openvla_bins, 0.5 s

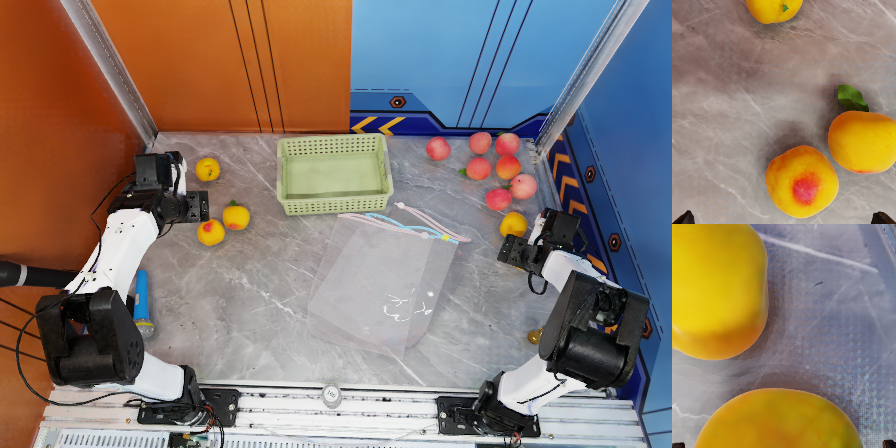R 453 78 992, 17 3 98, 92 35 -17, 86. L -335 -39 933, -4 -6 100, 100 -5 3, 78. Camera 933, -1 -51 -86

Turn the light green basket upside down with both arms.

125 121 103 127 128 128 240 144 106 140 168 129 183 166
